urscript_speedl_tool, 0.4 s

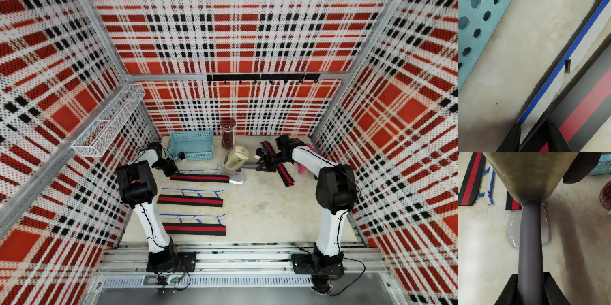R 156 688 465, -75 66 6, 9 1 100, 24. L -321 778 493, 32 92 21, 57 -1 -82, 27. Camera 798, 0 77 64, 100 0 0

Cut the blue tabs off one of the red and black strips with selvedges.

speedl(in_tool([-0.062, -0.006, -0.082, 0.07, 0.05, 0.02]), a=5) # right
rq_move(255) # right
speedl(in_tool([0.001, 0.000, 0.000, -0.01, 0.00, 0.00]), a=5) # left
rq_move(175) # left
